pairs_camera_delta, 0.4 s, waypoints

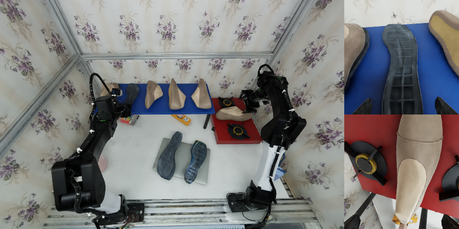R 433 -57 847, -20 37 91, 1 93 -37, 94. L -266 -53 762, 8 -43 90, 100 7 -5, 74. Camera 789, 1 -65 -76

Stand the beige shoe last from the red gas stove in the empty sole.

R: position x=+3 y=+7 z=+7 rotation rx=-1.8 ry=-0.4 rz=+0.2 grip=+1 | L: position x=+89 y=+0 z=-70 rotation rx=+6.0 ry=+1.7 rz=+12.9 grip=+21
